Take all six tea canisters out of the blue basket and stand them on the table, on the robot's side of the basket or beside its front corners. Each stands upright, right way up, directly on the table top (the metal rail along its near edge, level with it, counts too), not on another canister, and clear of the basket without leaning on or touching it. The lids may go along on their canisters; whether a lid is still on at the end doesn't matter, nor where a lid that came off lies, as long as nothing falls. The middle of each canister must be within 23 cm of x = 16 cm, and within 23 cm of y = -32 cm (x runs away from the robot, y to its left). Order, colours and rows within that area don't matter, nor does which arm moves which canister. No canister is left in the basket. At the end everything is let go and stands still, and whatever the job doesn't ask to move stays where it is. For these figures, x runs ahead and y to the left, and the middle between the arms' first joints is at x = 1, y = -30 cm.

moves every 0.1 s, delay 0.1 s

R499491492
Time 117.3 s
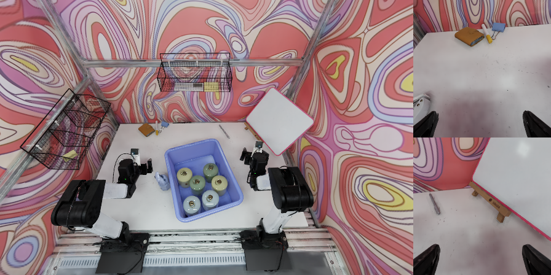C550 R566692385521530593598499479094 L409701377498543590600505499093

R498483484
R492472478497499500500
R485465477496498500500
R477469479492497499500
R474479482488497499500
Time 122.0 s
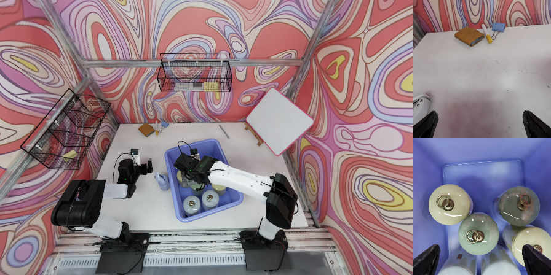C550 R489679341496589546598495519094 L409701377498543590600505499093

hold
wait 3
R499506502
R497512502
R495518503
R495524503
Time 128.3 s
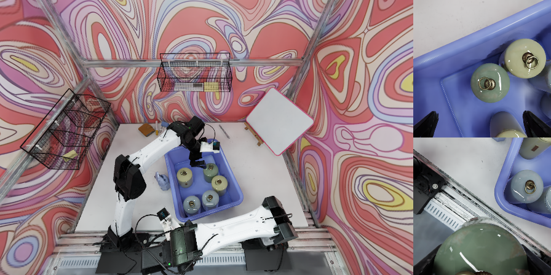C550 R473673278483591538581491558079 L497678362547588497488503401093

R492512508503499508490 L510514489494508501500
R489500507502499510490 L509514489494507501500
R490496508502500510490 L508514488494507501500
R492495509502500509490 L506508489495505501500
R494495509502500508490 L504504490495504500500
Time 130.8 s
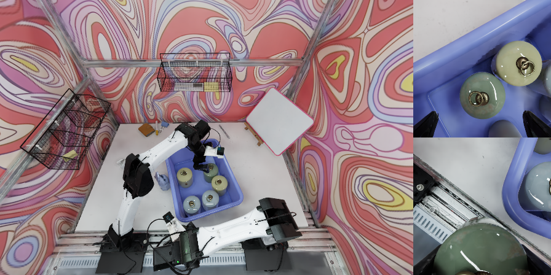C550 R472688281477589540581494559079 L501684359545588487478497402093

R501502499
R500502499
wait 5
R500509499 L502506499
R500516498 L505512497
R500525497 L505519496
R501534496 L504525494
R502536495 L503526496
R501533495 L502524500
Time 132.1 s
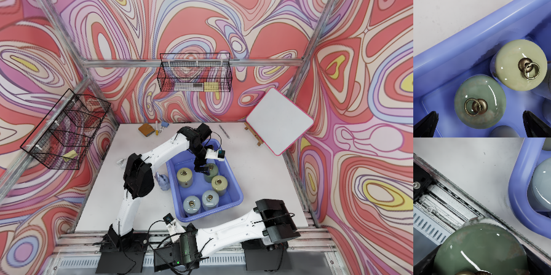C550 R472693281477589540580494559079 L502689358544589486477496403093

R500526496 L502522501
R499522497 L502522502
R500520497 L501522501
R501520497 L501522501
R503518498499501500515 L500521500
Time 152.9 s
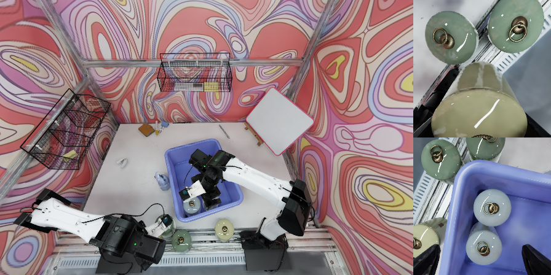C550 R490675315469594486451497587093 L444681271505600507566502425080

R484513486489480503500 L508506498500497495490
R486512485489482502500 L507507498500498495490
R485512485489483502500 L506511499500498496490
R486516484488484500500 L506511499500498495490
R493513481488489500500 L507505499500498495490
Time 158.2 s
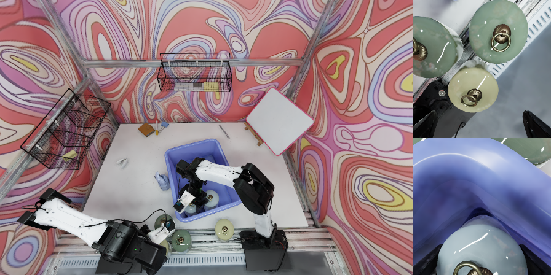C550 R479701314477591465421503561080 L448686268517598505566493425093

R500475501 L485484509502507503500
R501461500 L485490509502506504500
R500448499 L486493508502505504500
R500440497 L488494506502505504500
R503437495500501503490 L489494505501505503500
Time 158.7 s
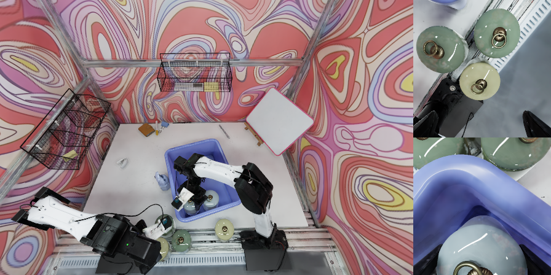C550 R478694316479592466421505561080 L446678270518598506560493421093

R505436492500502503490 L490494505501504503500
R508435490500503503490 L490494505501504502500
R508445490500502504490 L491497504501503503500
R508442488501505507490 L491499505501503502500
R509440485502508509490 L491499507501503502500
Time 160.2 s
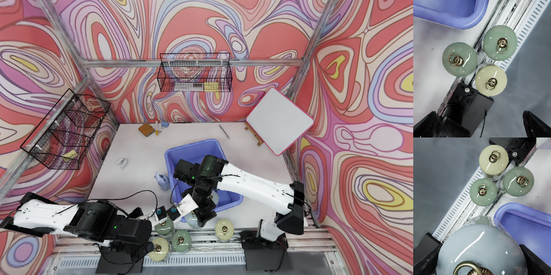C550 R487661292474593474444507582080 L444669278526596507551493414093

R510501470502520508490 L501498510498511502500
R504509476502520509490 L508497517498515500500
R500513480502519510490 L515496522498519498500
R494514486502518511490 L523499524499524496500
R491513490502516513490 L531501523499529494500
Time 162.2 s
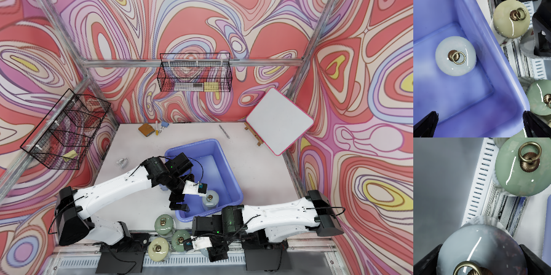C550 R498690273473595487473505596080 L481678313542590485479494403093

R485490500500500513490 L536510507497516488500
R485487500500500512490 L530508504497513490500
R484484500500500512490 L525506502497512491500
R484482500500500513490 L523506501496510492500
R485482500500500512490 L520507500496509493500
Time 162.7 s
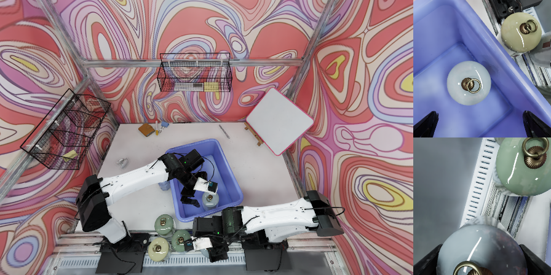C550 R498692273472595487473505596080 L493683318546587480464497407093

R486483500500500512490 L514506497495507494500
R486483500500500511490 L512505496495506495500
R488485500500500510490 L512504496495505495500
R491490500500500507490 L512504496495505495500
R494493500500500504490 L509505495495505496500
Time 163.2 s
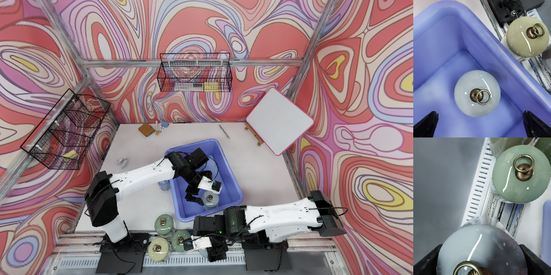C550 R496689273465593488473503596080 L497684320547585478459499409093

R496496500 L509505494494505496500
R498498500 L510505495494505496500
R498498500 L511506495494505496500
R498498500 L509505495495504496500
R498498500 L507504493495504496500
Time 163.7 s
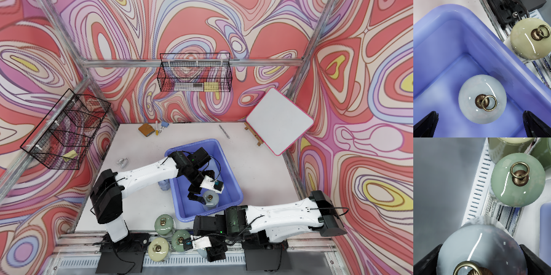C550 R495688273463592488473502596080 L500686322547585476456499410093

R499498500 L505502492494503496500
R499498500 L504502492494503497500
R499498500 L504503492494503497500
R499498500 L504503492494503497500
L503503493495502498500
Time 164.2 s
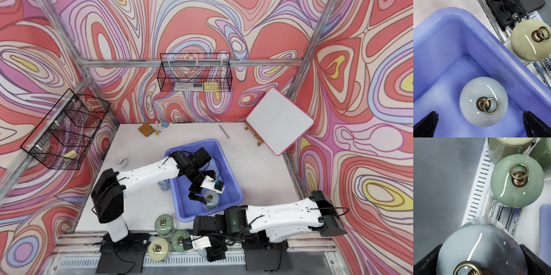C550 R495688273463592488473502596080 L501686321548584475455499411093

L501502495496501498500
L500502497
L499502498
L497503499
L497504499
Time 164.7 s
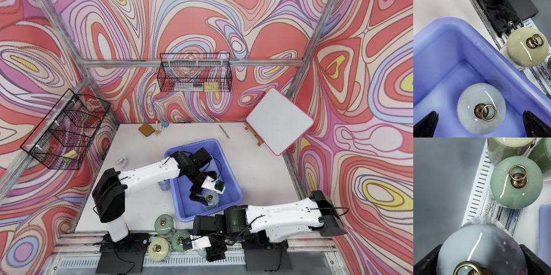C550 R495688273462592488473502596080 L502686320550581471453498412093

L497503500
L498502500
hold
hold
hold
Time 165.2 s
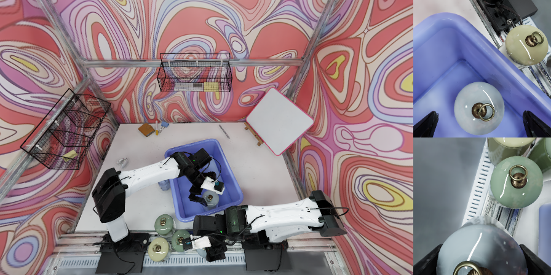C550 R495688273462592488473502596080 L501687320550582470453496412093

hold
R500508500 L500507501
R500514500 L500515502
R501523500 L500523502
R502532500 L501528503
R502533500 L503531504
R500529500 L504532504
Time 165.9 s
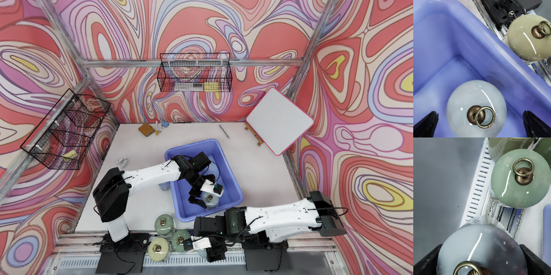C550 R495693273463592488473502596080 L500694319549582470454495411093

R497523500 L504526504
R497519500 L504521504
R498518500 L505511505
R500518500 L504505505
R501517500500500500514 L503502503
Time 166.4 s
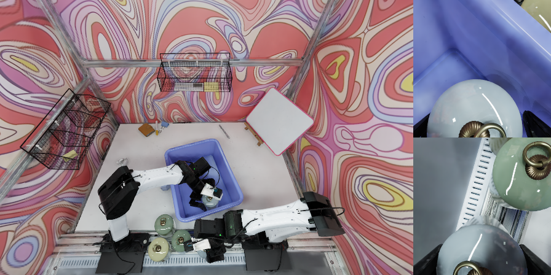C550 R495699273462592488473502596080 L501703319549582470454496411093

R502515500500500499514 L502502502
R502511500500500499513 L501503501
R507512500500500497500 L500503501
R510504500500500495500 L500503501500501501463
R511494500500500495500 L500502500500501501463
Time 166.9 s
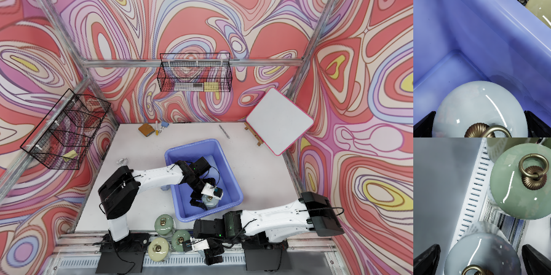C550 R492699273458590488473501596093 L501703320550581471454497411086

R511479500500500495500 L500501500501500501477
R511468500500500495500 L500501500501500501477
R513474500500499494500 L500501501501500501477
R517480500500499492500 L500488501
R520485500500499490500 L500474501
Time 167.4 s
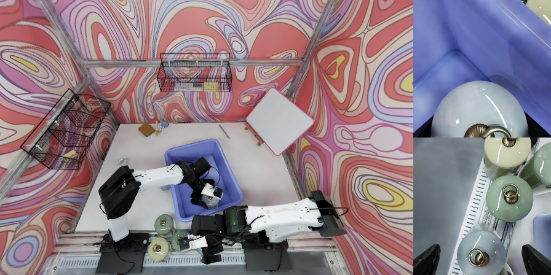C550 R490685273455588488473500596093 L501703320550581471454497411080

R519489500500500490500 L501459501
R516494500500500492500 L503447500
R516501500500499492500 L505437499501501496490
R515506500500499492500 L504446498501501495490
R513507500500499493500 L501444495501500494490
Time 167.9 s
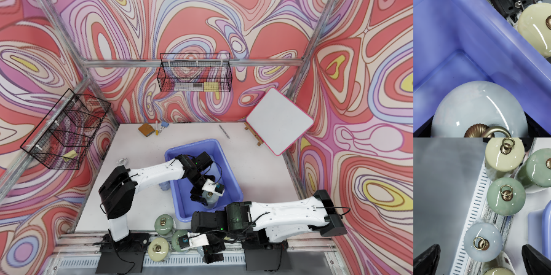C550 R492678273457590488473501596093 L501694322545584471454494411080

R511508500500499494500 L499440493501499495490
R510509500500500494500 L499430494501499494490
R509509500500500495500 L502435496502499492490
R509509500500500495500 L498434493502497492490
R508508500500499495500 L492436490501495494490
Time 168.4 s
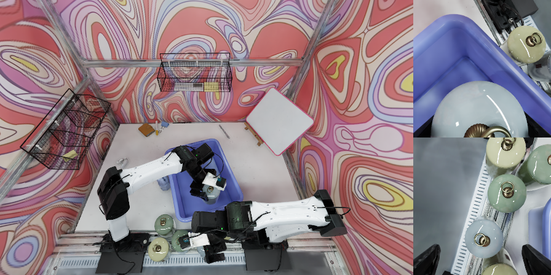C550 R493678273459590488473501596093 L501681322545584472455495411080

R507508500500499496500 L490435489500493495490
R505507500 L483436486501492493490
R503506500 L475440483501491493490
R502505499 L465450479501491494490
R502504499 L459461477500490495490
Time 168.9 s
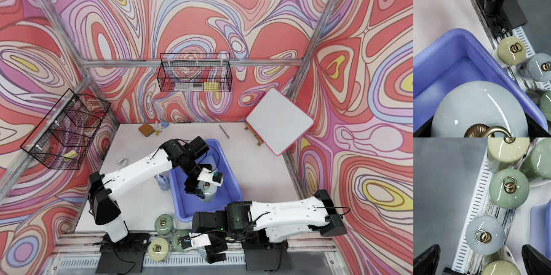C550 R494679273462591488473502596093 L496666319548584475460495408080

R501503499 L456474478500489496490
L457480479500489496490
L459482481501489495490
L461482481501488494490
L461482483501488494490
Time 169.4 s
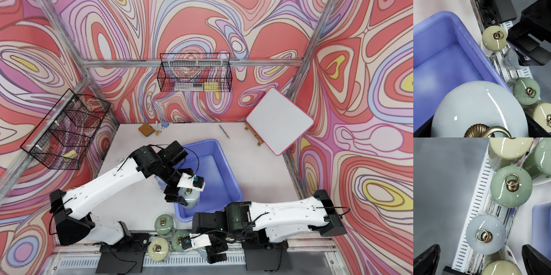C550 R495680273463592487472502596093 L478662311549585480471495404080

L461483484501488494490
L460485487501489494490
L459488488501489495490
L458489491501490495490
L458490493501491495490
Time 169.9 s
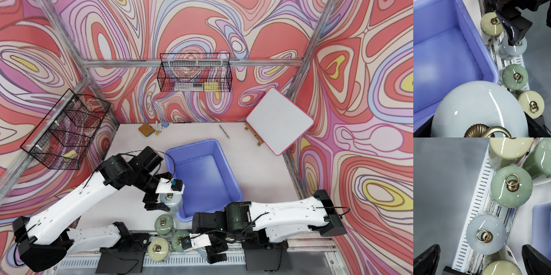C550 R495680273463592487472502596093 L461659307553584489486495401080

L458491498502492495490
L461493499502495493490
L465500500503497492490
L470508499503499491490
L480517496502501493490
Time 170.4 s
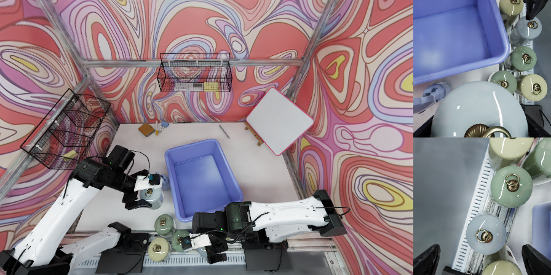C550 R495680273463592487472502596093 L442661311553585500505496400080

L488523496502502494490
L497527498503501494490
L500529502504499493490
L503525506506499493490
L505521508507499493490
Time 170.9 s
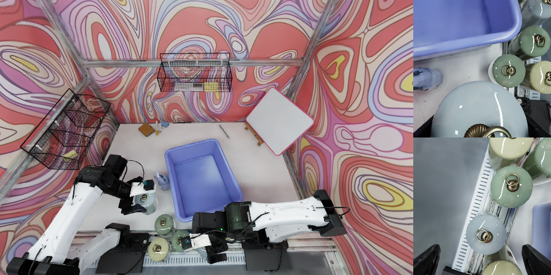C550 R495680273463592487472502596093 L434676311552586497509492401080

L507513509508500492490
L508508508508500492490
L509505507507500493490
L509504506507500493490
L509499504506500493490
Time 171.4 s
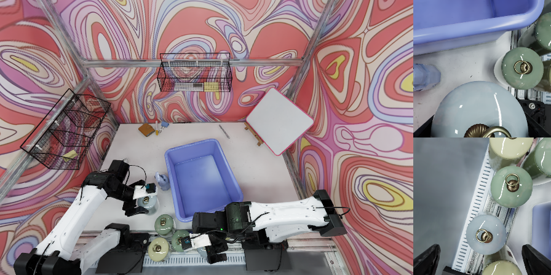C550 R495680273463592487472502596093 L433685313552585500510494401080

L509499503505500493490
L509498504505500493490
L509500503504500493490
L509497502504500493490
L509497502504500493490
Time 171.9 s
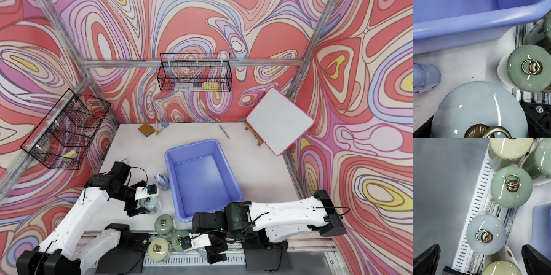C550 R495680273463592487472502596093 L434689314552585501510495401080

L509498502503500493490
L509500502503500493490
L509498502503500493490
L509495502503500493490
L509492501503500493490
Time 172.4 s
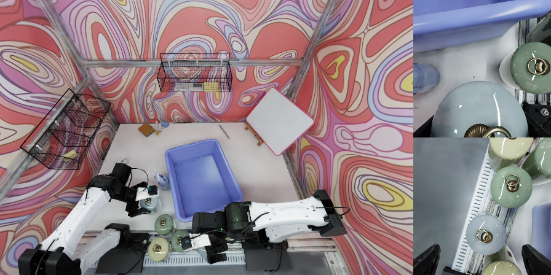C550 R495680273463592487472502596093 L434692314552585502510496401080

L509492501502500493490
L509492500502500493490
L509492500502500493490
L508492500502500494490
L506494499502500495490
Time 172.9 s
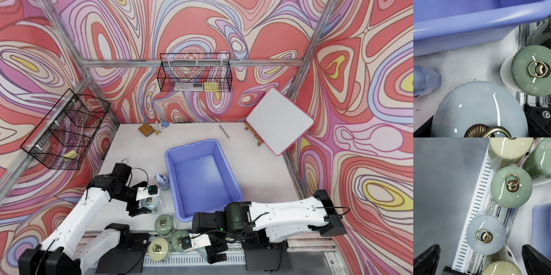C550 R495680273463592487472502596093 L435691315555584502509497400080

L504496499501500497490
L502498499
hold
hold
hold
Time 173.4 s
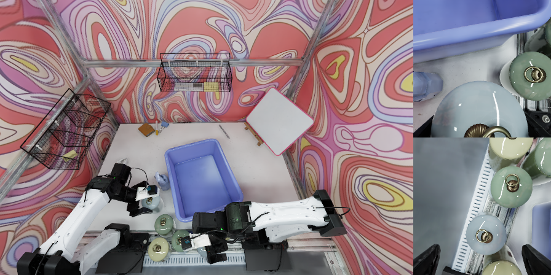C550 R495680273463592487472502596093 L436690314558582504509498400080

hold
L500507500
L500514500
L499522500
L499525502
L500523504
L500521506
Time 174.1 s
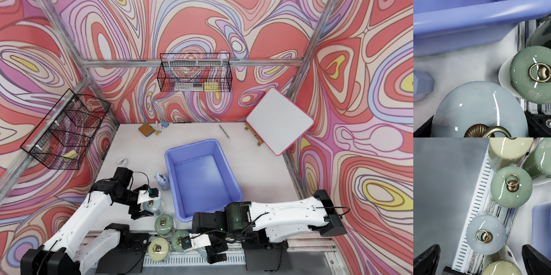C550 R495680273463592487472502596093 L436696313558582502509496401080

L500516507
L500513506
L500511505
L500511504
L499509503501500501515
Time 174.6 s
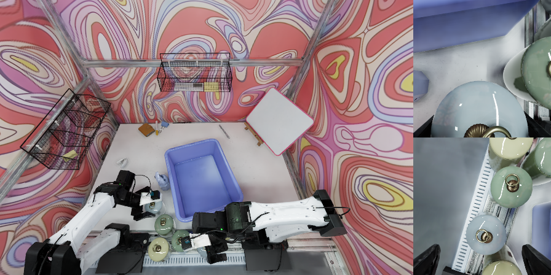C550 R495680273463592487472502596093 L436702314558582503509497400080

L499507503501500501515
L499504503501500501513
L498505500
L496495498498500503500
L496484497498500503500
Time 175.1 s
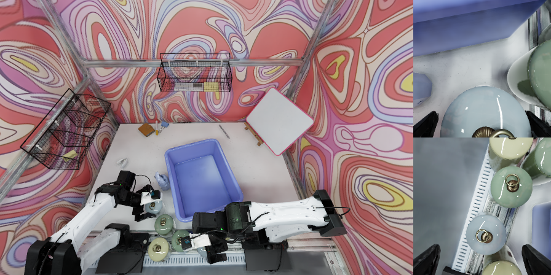C550 R495680273463592487472502596093 L437703315560580505509499400093

L495466495498500503500
L495451493499500503500
L494451486498500503500
L493458478496500503500
L493473476493500504500
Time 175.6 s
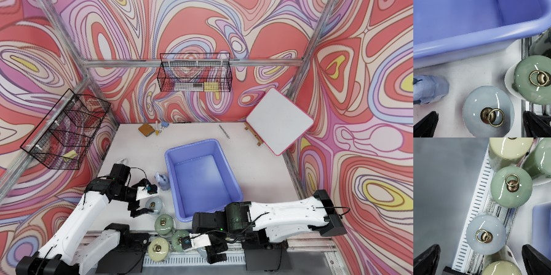C550 R495680273463592487472502596093 L437687315560580508509503400093

L493481479493500504500
L494491485494500503500
L494496490496500503500
L495499494498500503500
L496499497499501503500
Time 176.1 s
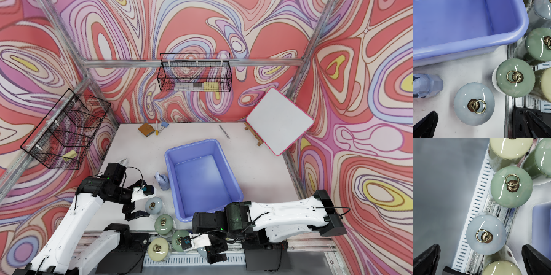C550 R495680273463592487472502596093 L436681310559580504510498400093

L496499498500501503500
L496499499
L496499499
L496500500
L496502500
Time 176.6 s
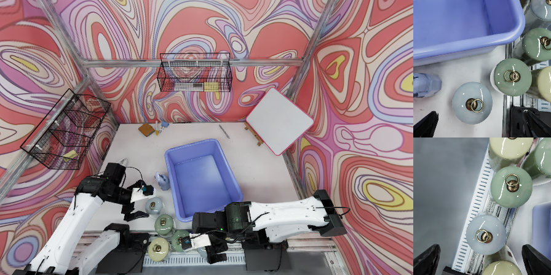C550 R495680273463592487472502596093 L436680309559581503509497400093

L497502500
L498502501
hold
hold
hold
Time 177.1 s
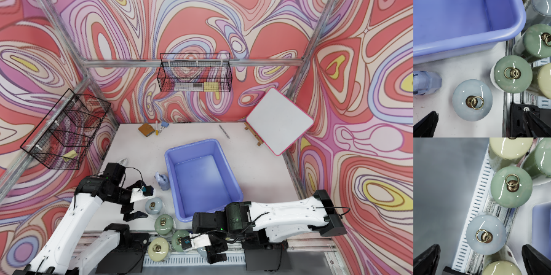C550 R495680273463592487472502596093 L435680309557582503509498400093

hold
hold
hold
hold
hold
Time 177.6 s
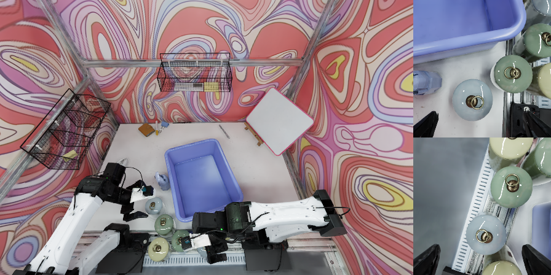C550 R495680273463592487472502596093 L435680309557582503509498400093

hold
hold
hold
hold
hold
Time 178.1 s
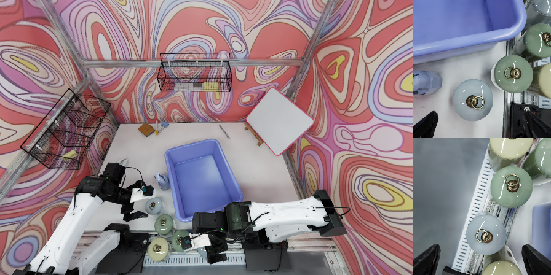C550 R495680273463592487472502596093 L435680310557582503509498400093

hold
hold
hold
hold
hold
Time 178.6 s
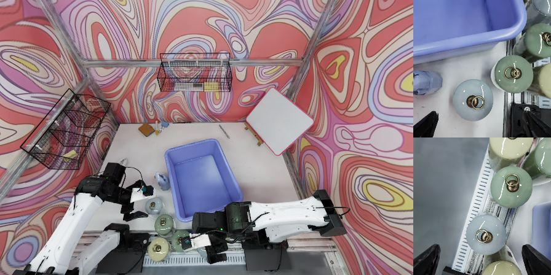C550 R495680273463592487472502596093 L435680310557582504509498400093

done
